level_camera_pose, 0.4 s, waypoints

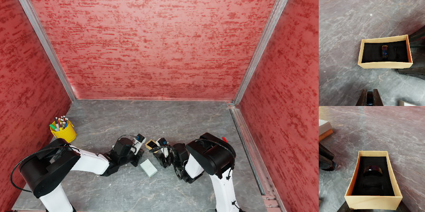R -8 802 453, -67 42 61, 68 1 73, 45. L -96 781 439, 49 63 60, 77 1 -63, 7. Camera 815, 0 71 71, 100 0 0
R498700363433542561568501573045 L476695360549563560577501437007

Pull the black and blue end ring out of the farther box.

R498701362433542561567500574041 L475696359549564560577500437004
